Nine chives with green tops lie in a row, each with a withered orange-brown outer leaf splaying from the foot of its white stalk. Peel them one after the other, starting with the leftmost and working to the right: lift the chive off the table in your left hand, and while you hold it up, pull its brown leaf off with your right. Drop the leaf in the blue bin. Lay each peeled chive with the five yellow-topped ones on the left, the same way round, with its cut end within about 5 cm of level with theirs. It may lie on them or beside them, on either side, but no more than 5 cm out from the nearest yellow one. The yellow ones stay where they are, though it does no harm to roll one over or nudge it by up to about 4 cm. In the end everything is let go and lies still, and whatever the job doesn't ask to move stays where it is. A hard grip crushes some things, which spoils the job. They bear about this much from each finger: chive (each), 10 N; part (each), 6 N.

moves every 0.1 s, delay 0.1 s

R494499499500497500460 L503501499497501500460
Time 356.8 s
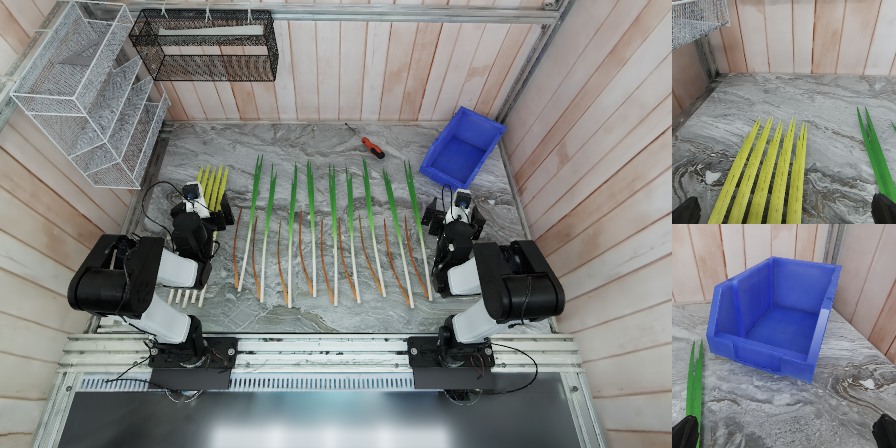C561 R580699370530518594595495471096 L415701376486521597599502514097

R488498499501494501460 L506502498494501500460
R471495497501485501460 L514502495487503499460
R455491495502477502475 L522500493482504498470
R438486493504468503485 L529503491473505497480
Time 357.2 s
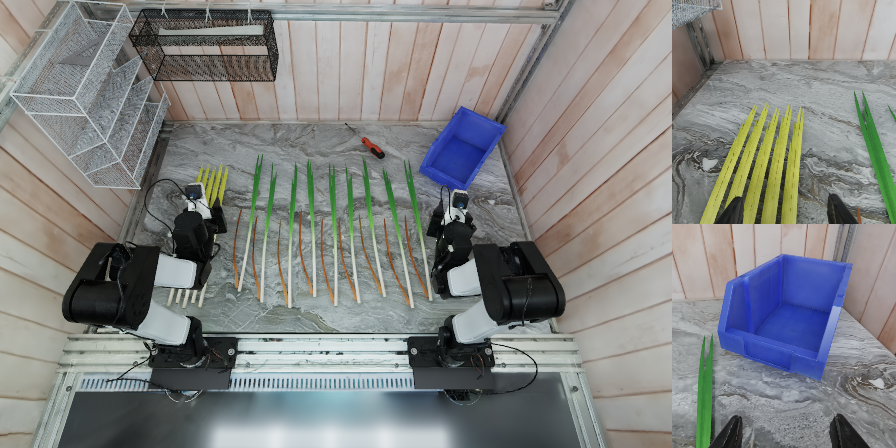C561 R574698369520519596598497480035 L419701374490530595599503510033

R429486491504463503500 L531513486465504497494
R423489490503459502500 L530526480458504498500
R420489488502457502500 L529534473454503499500
R419487488503457502500 L527536468454503499500
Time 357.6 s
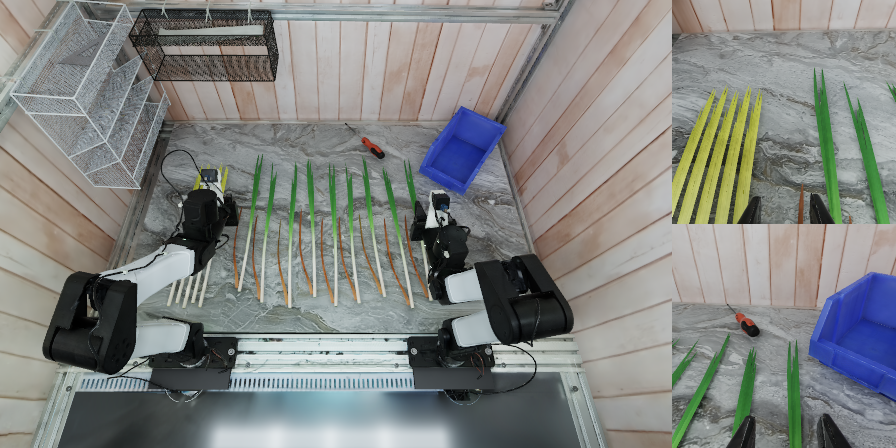C561 R553695367482516597598501518033 L431700374498556583600501501028

R418482488504456503500 L528535467455504499500
R418478489506456504500 L522540469462503499500
R419482488505456504500 L516542472469502500500
R419484486505456503500 L507537477479501500500
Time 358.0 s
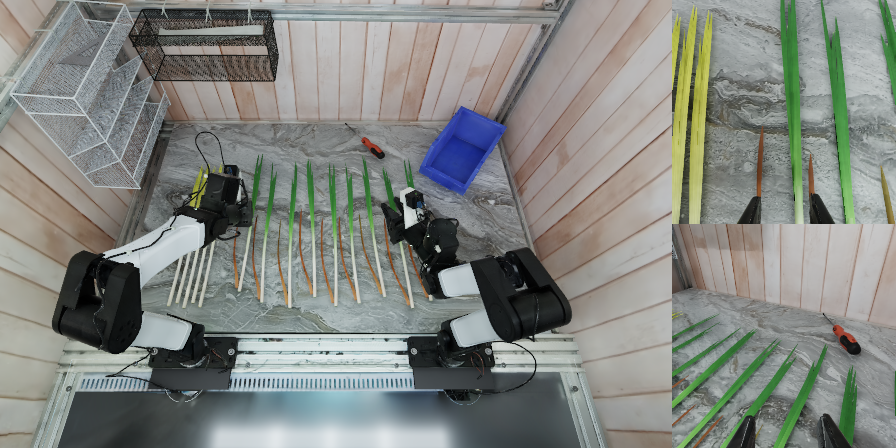C561 R529692365443513581582504557033 L439710368502582557600500496028

R420481484506456504500 L503526485488500500500
R422477483507456505500 L502510494495499499500
R425479481507457505500 L501504497
R435483482506462504500 L501504497
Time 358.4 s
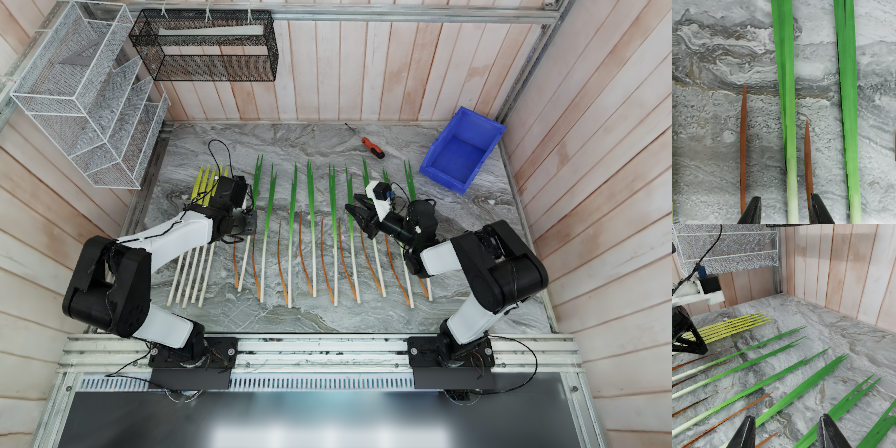C561 R504687364414507550550505586033 L440715365503587549600500495028

R445487482505467503500 L500504497
R462491484503475502500 L500503497
R474495487501482501500 L500503498
R486499491500489500500 L500502498
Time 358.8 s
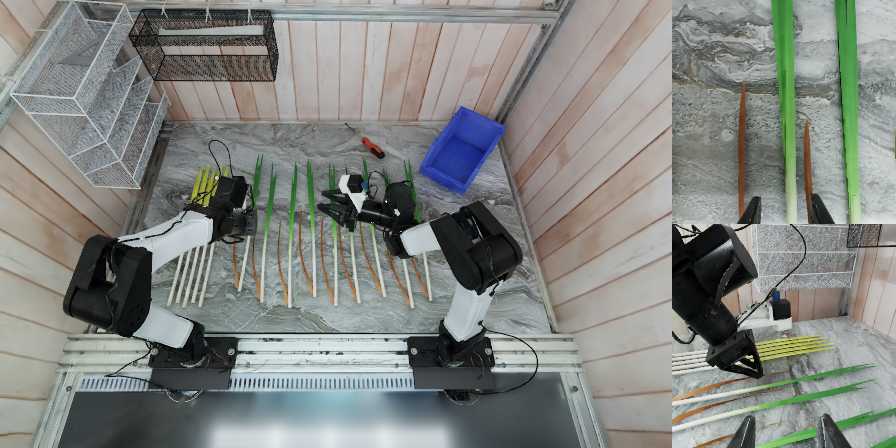C561 R490683361403501524524501597033 L440716364503587549600499496028

R492502494499494499500 L500501498
R495502497499496499500
R496502498
R496501499
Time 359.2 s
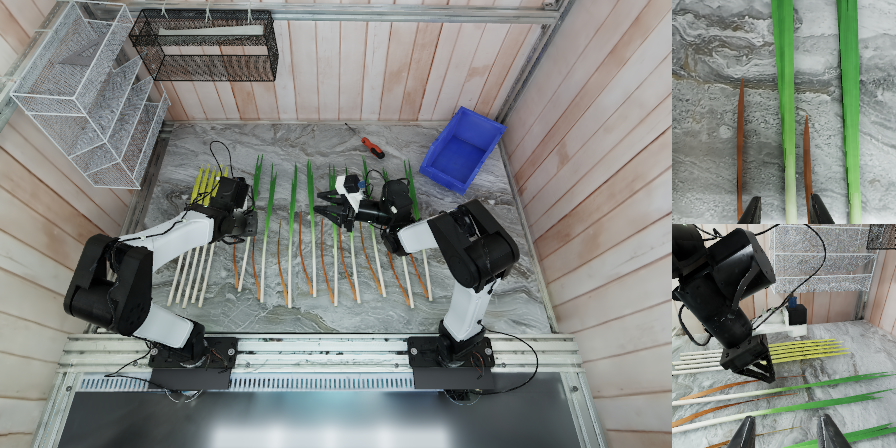C561 R489683359402501520520501598033 L440716364502588548600500496028

R496501500
R496502500
R498502500
R499502500
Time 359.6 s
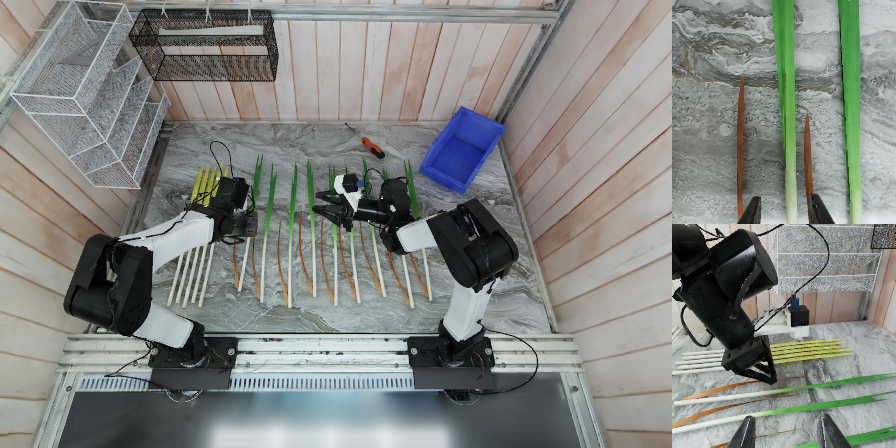C561 R488683359402502519519502598033 L440716364502588547600500496028

hold
L500499502
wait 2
L500502499501500501493
L500506496501500501493
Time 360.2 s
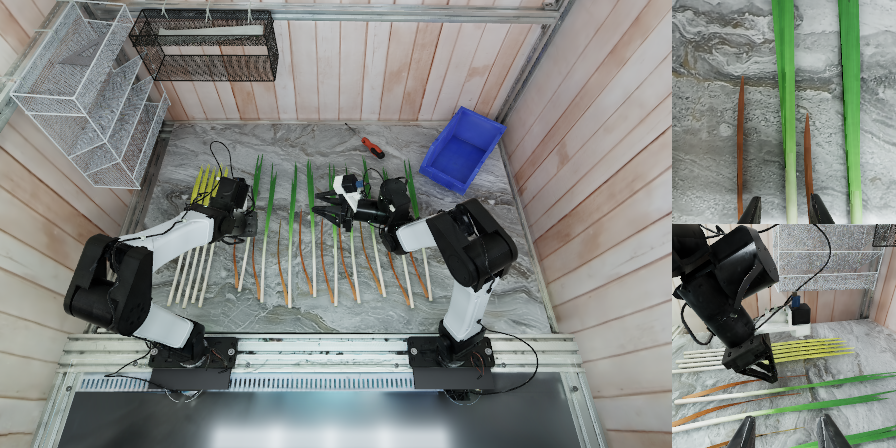C561 R488683359402502518518502598033 L440716364502588547600500496025

L500514496
L498523495
L497526496
L497525497
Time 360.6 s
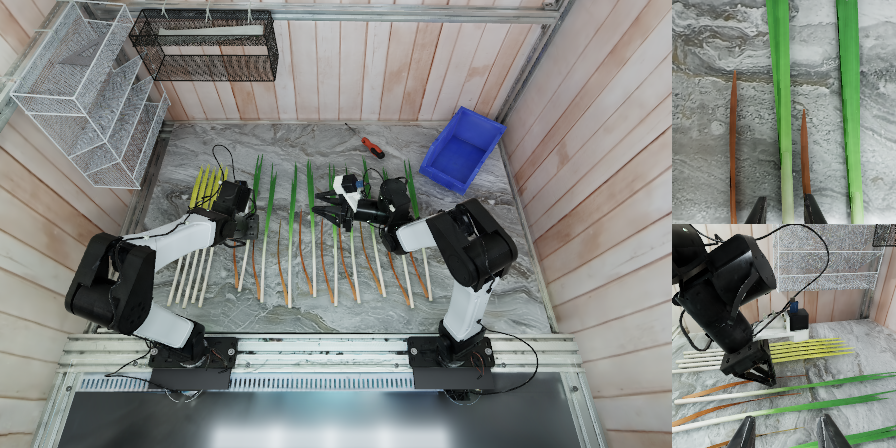C561 R488683359402502518518502598033 L440721362502588547600500495022

L498516500
L498510501
L498507501
L498507499
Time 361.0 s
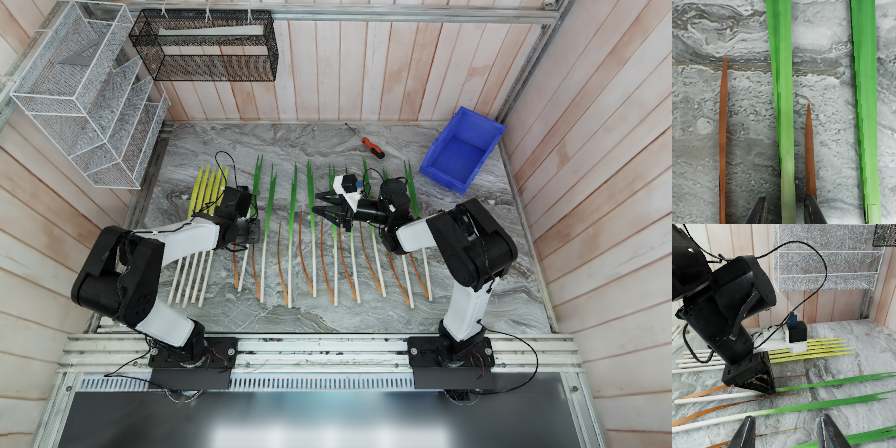C561 R488683359402502518518502598032 L440724363503588548600500495022

L497507497
L497507496
L496507496
L496507495
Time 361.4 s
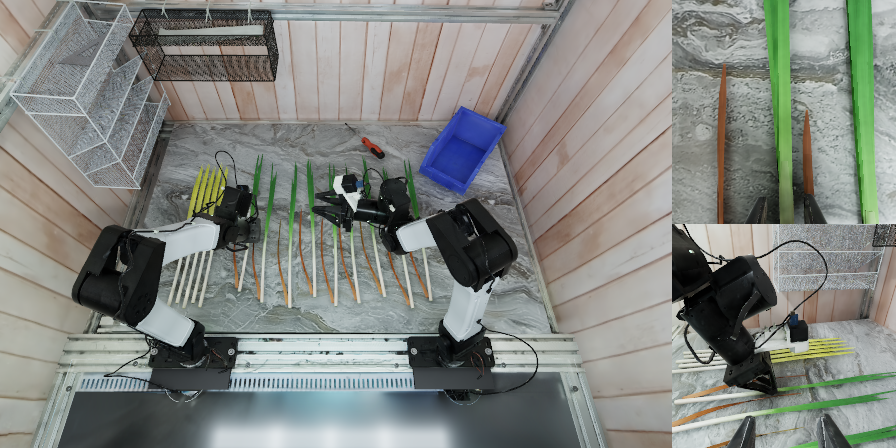C561 R488683359402502518518502598032 L441724363503587549600500495022

L497506496
L497506496
L497506496
L497506496
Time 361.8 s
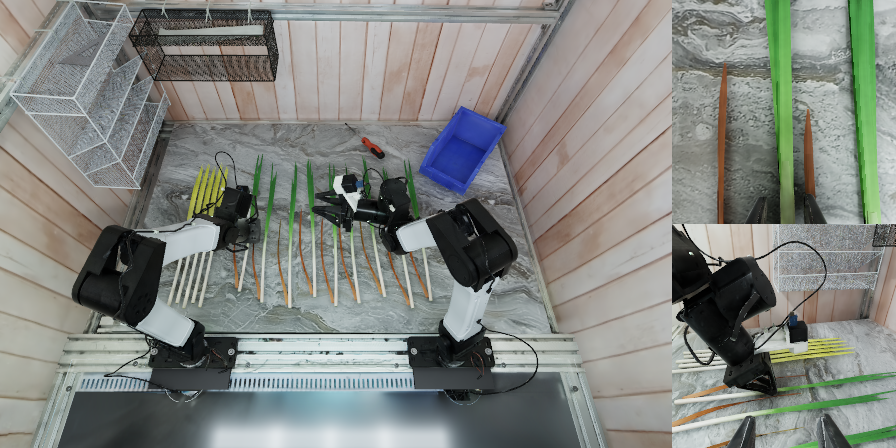C561 R488683359402502518518502598032 L440724363502587549600500496022

L498504497
hold
hold
hold
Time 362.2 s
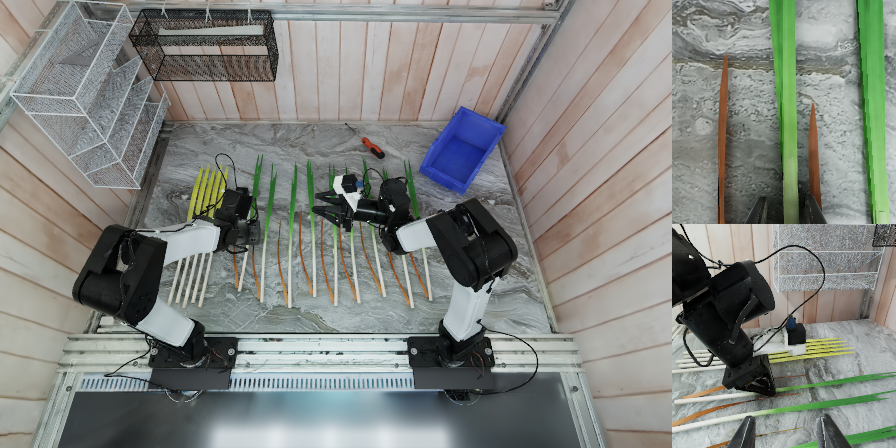C561 R488683359402502518518502598032 L440725363502587549600500496022

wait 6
L499501499
L500502499
L500503499
L500503499
L499503499
L499503499
L500503498
L500503498
L500503498
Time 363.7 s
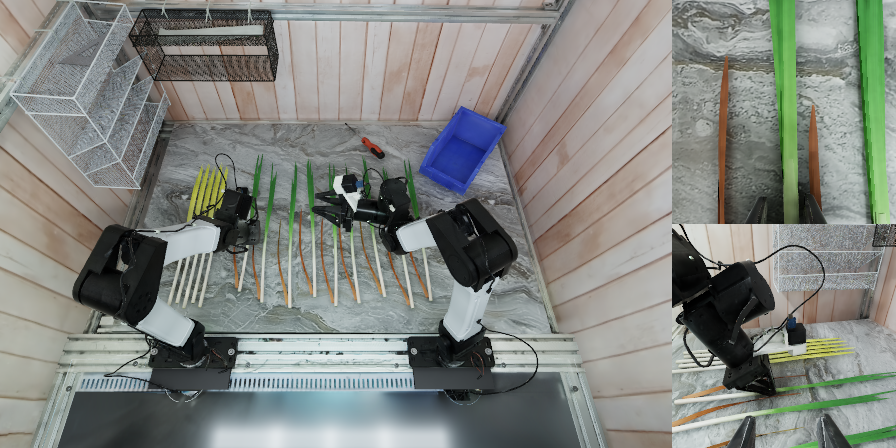C561 R488683359402502518518502598032 L440725363502587549600500496022

L499503498
L499503498
L500503497
L500503497
L500503497
L499503497
L499503497
L499503497
L500503497
L500503497498501500487
L500503497498501500487
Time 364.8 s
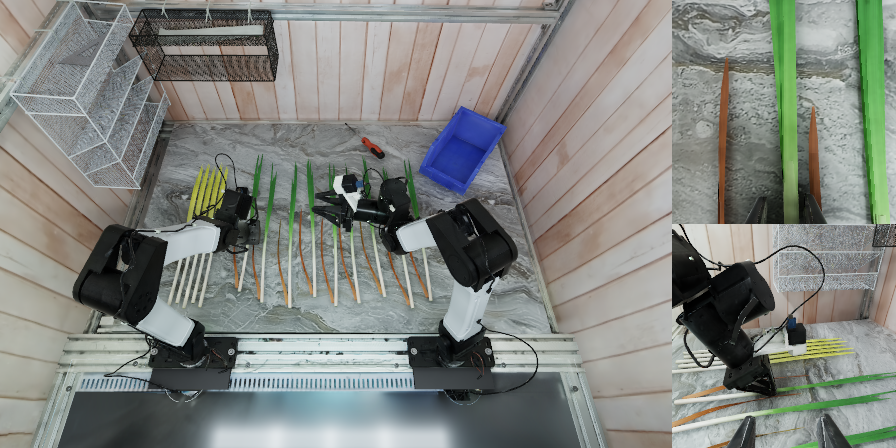C561 R488683359402502518518502598032 L440725363502587550600500496015

L500503496498501500494
L501503496
L501503496
L501503496
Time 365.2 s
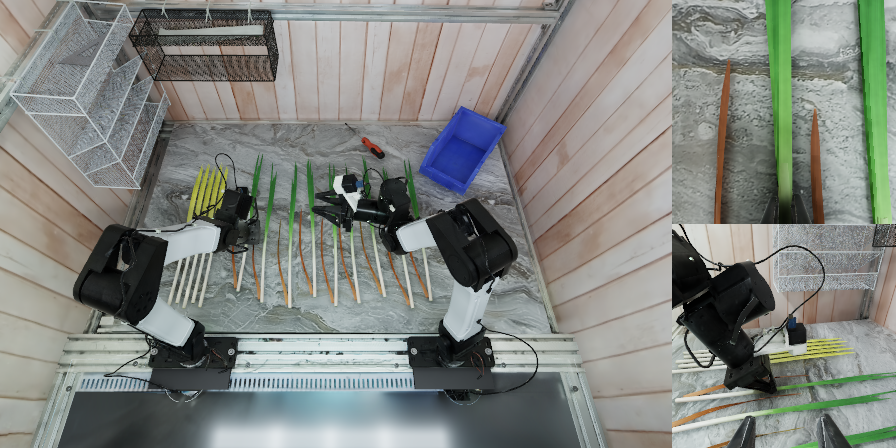C561 R488683359402502518518502598032 L440725363501587550600501496009

L502498496498502498500
L502494496497502497500
L502480496497503494500
L502466496496505491500
L504443497496507487500
L509421504498509483500
L517404511500512477500
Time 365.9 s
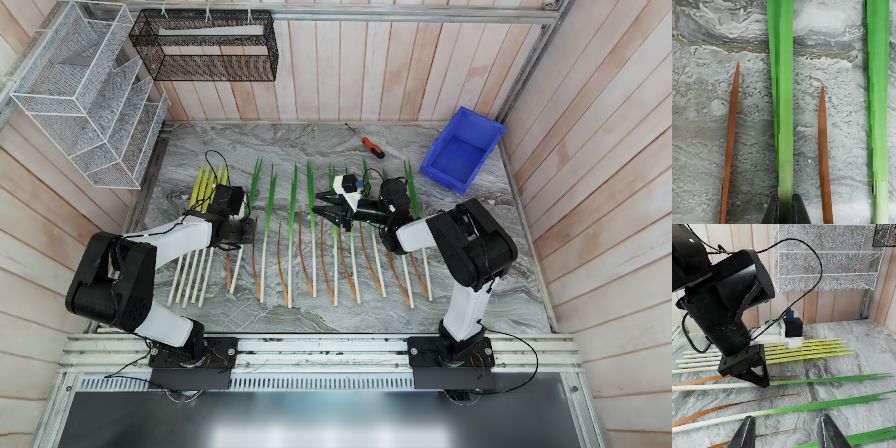C561 R488683359402502518518502598032 L438717361509591541600492495009

L523399510499514473500
R498500500 L531407506495517468500
R497500500 L538415502493519465500
R492499501500499500500 L545424502491521462500
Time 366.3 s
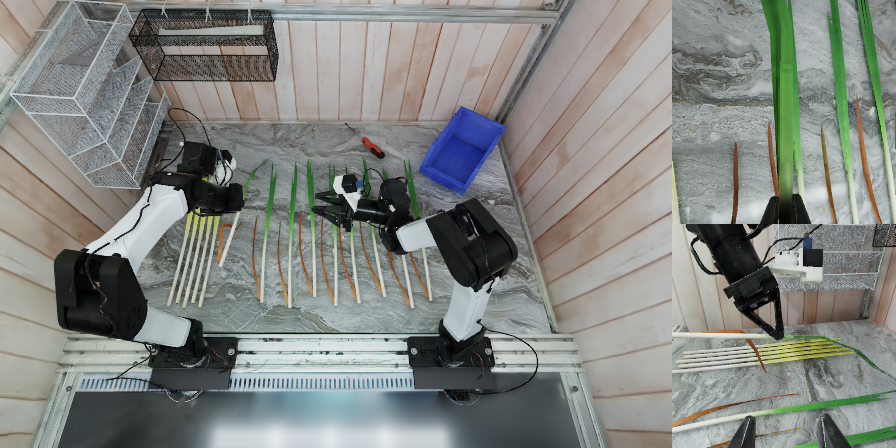C561 R488683359402502518518502598032 L443690368536586537593466487009

R487499502500498500500 L549429502491522460500
R481499503499497500500 L551427502492521459500
R477501504499496499500 L550423503494520458500
R478503504498496499500 L545427501496518461500
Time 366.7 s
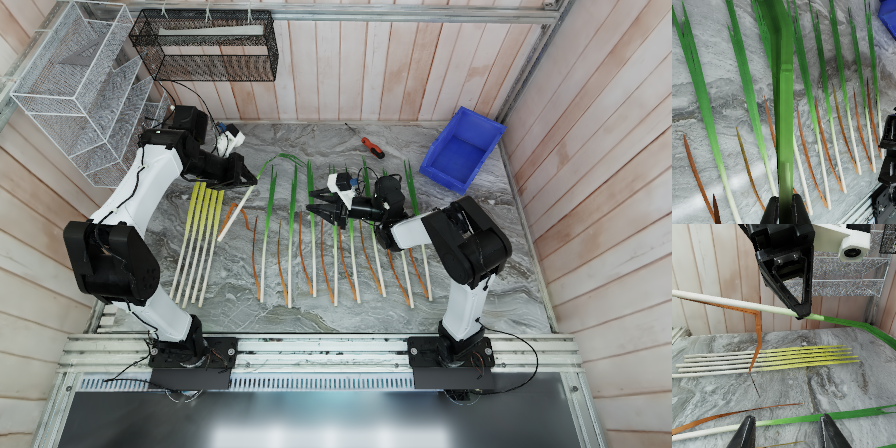C561 R482682360401500515515499599032 L456675373568572517574435481009

R480504504497497498500 L538431500497515464500
R486505503496498498500 L528443495499512471500
R490506502496499498500 L521450494501509477500
R495506501497500498500 L514459492503507483500
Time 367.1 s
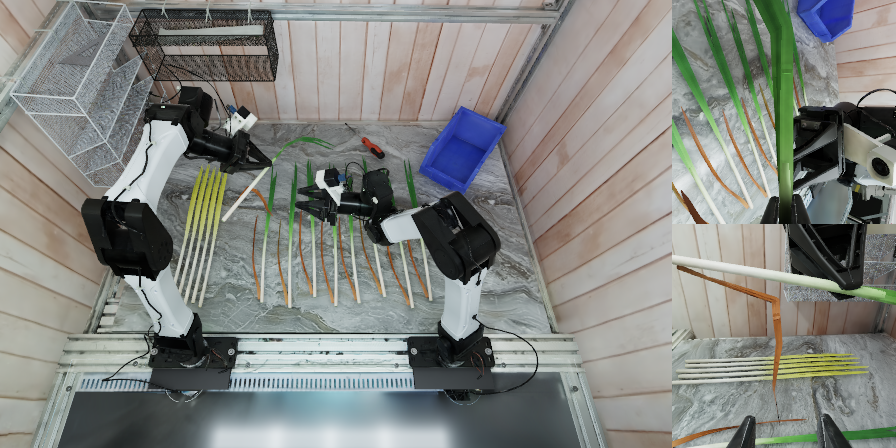C561 R477681361401500511511499599032 L464665375584554505554418482009

R497506501497500498500 L510464493505505488500
R498505501497500498500 L508468494506504490500
R499505501497501498500 L507470495507503492500
R499505501497501499500 L506471497507503492500
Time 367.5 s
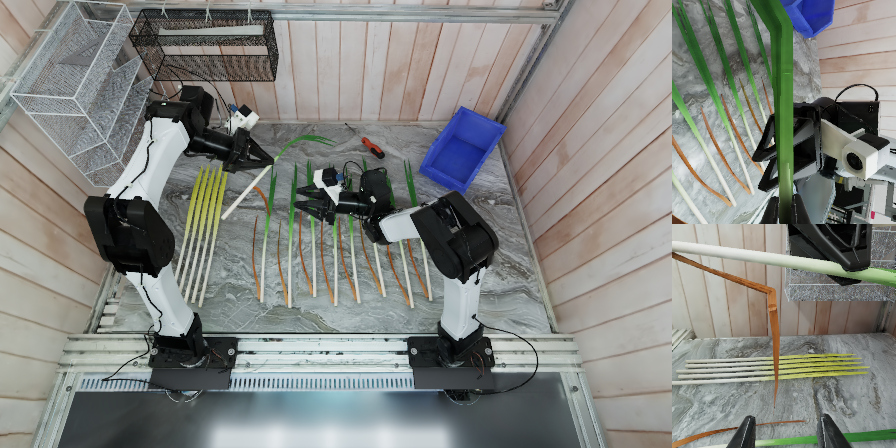C561 R476681362401501511511500599032 L465663375586550503550415483009

R499505500497501499500 L505472497507503492500
R499504500 L504474497507503493500
R500503501 L504481496505502495500
R500503501 L502488496503501497500
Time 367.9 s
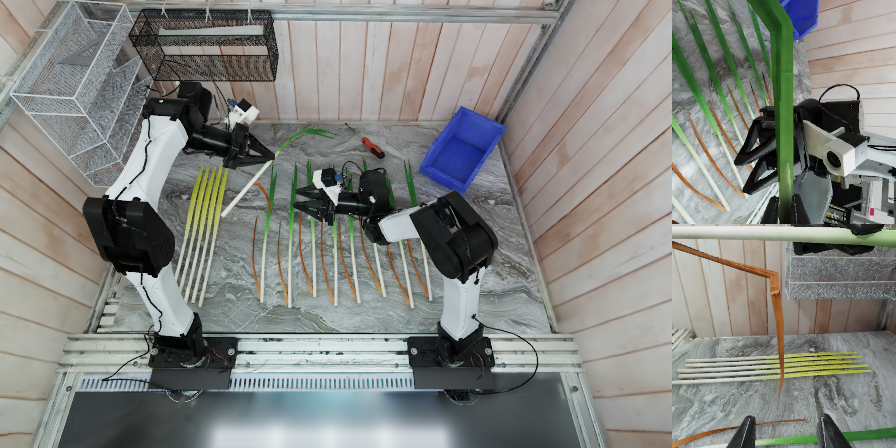C561 R476682362401501511511501599032 L466658375589545503545413478009

R500502501 L501492497
L500493497
L500494498
L499497499
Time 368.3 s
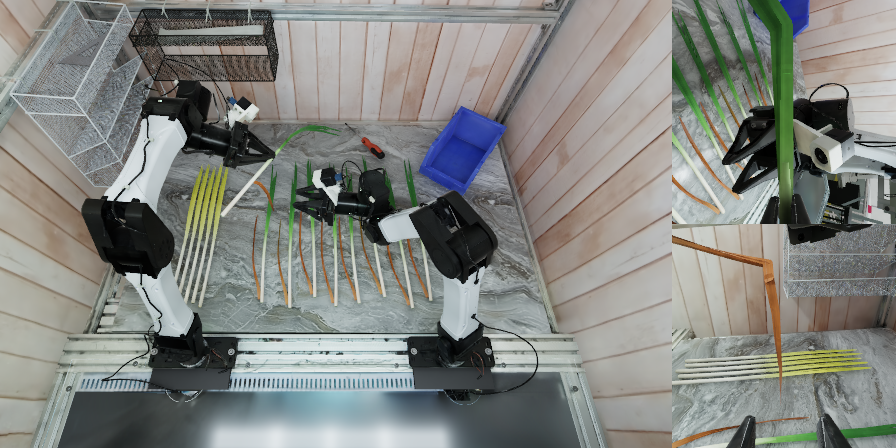C561 R476683362401502512512502599032 L467656374590543503543413477009

hold
L500502501
L500502501
L500502501
L499502501
L500502501
L500502501
L500502501
L499502501
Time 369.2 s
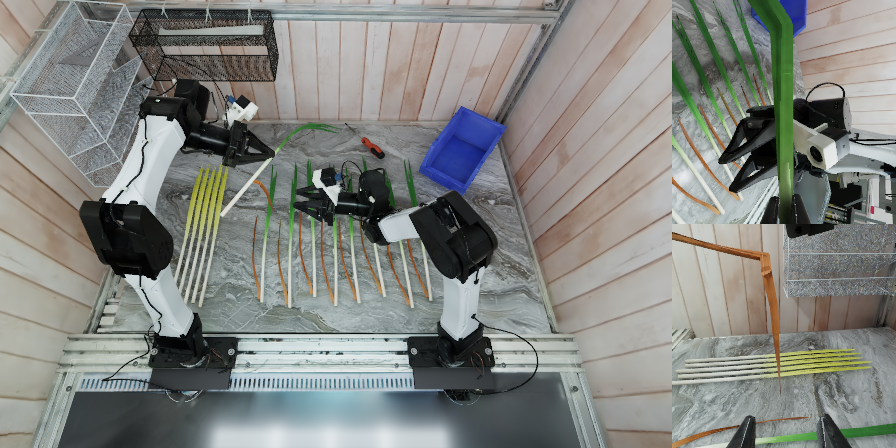C561 R476683362401502512512502599032 L467656374590543504543413476009

L499502501
hold
R494500499
R487500500
R469499501
R454497503
R449496505
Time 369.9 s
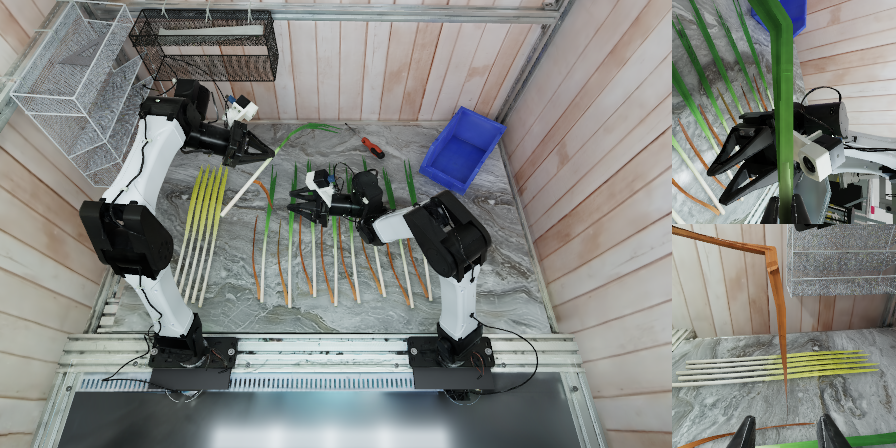C561 R468683361400502510510502600032 L467656374590543504543413476008

R451498506
R466499508499503499500
R478499509499503499500
R490499508500503499500
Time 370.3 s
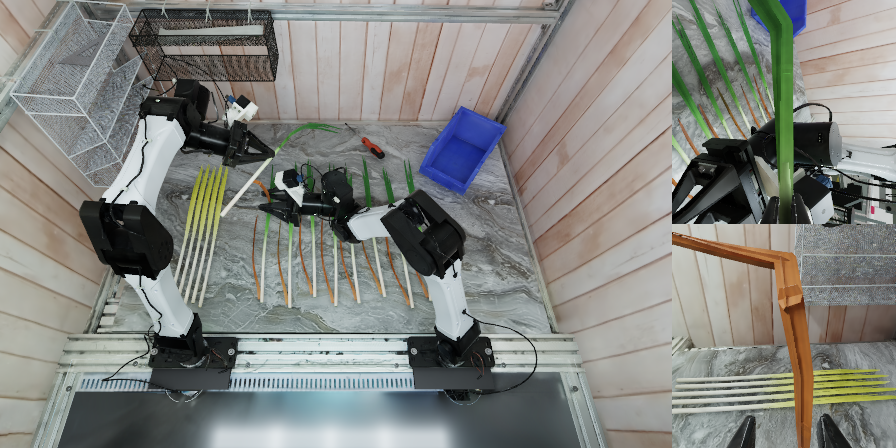C561 R454683361400502509509502600032 L467656374590543504543413476008

R496498507
R498498505
R499497503
R499496503
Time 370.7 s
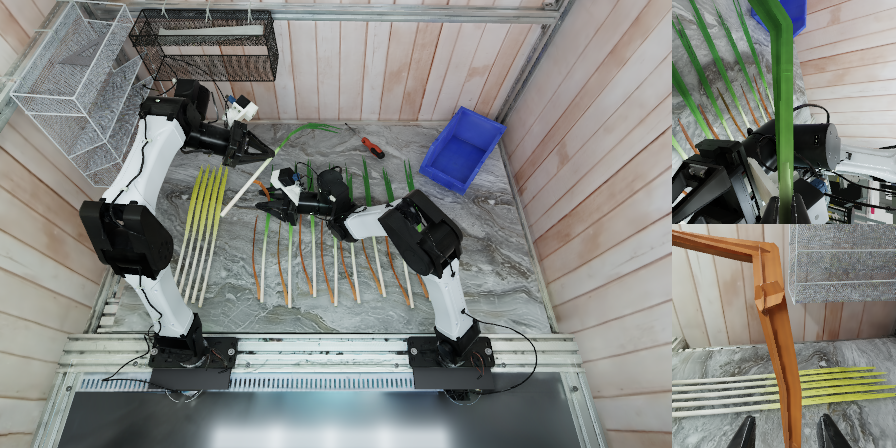C561 R453684362401503511511503599032 L467656374590543504543413476008

R499496503
R499497502
hold
hold
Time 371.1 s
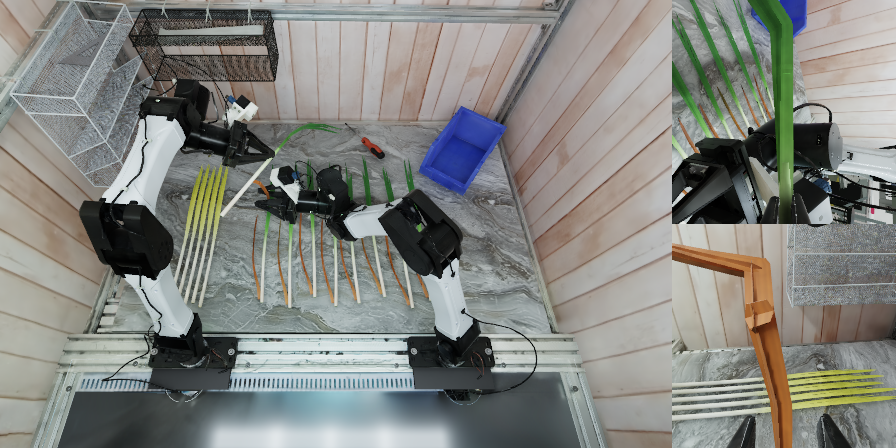C561 R453683363401502511511502599032 L467656374590544504543413476008

hold
hold
R500500500500500500474
R500500500500500500474
R500500500500500500488
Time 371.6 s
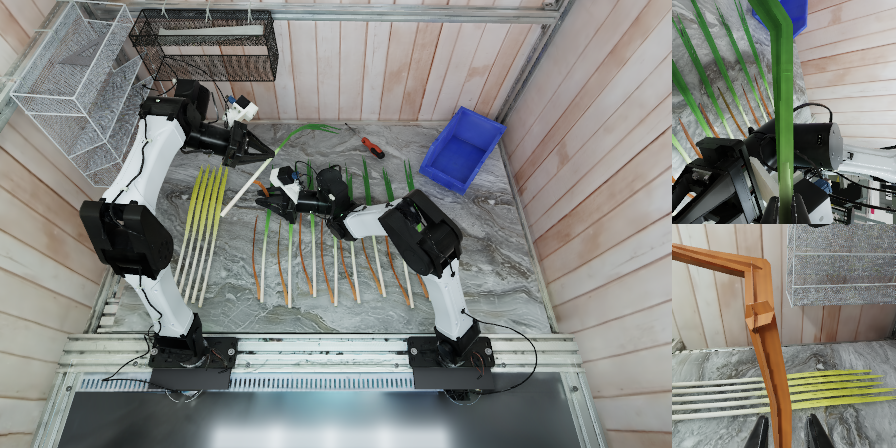C561 R453683363401502511511502599004 L467656374590544504543413476008

hold
hold
hold
hold
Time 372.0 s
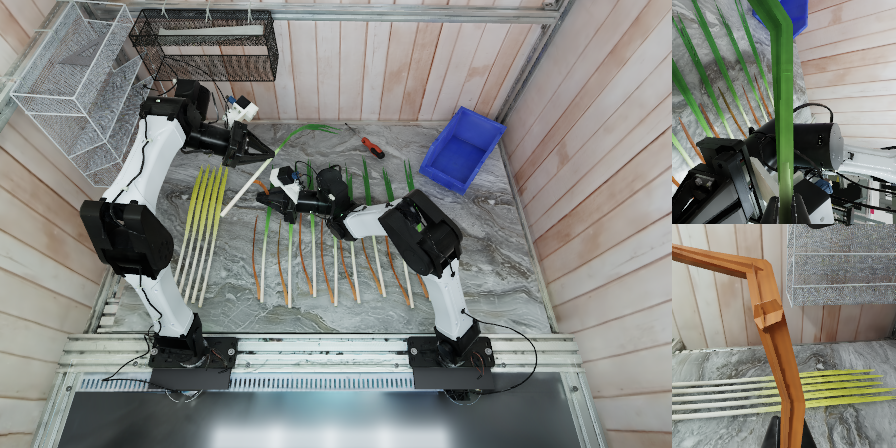C561 R453683363401502511511502599004 L467656374590544504543413477008

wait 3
R501500501500501500500
R502499503500502500500
R505498508500506500500
R508498512500509500500
R513495518500513500500 L499499499
R519493522500517500500 L499499498
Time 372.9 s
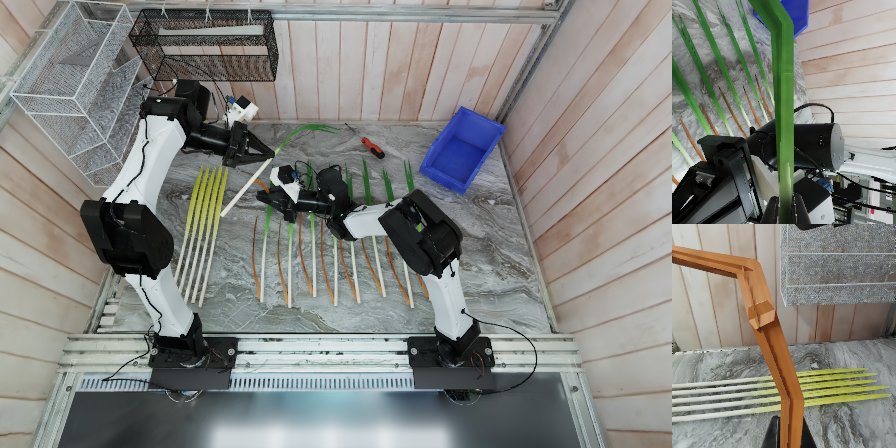C561 R453683365401503516516502599004 L467656374590544504544413476008

R526488527500522500500 L496499497
R532479530501525501500 L493499496
R540466534502529502500 L490498494
R545460535503532503500 L488498493
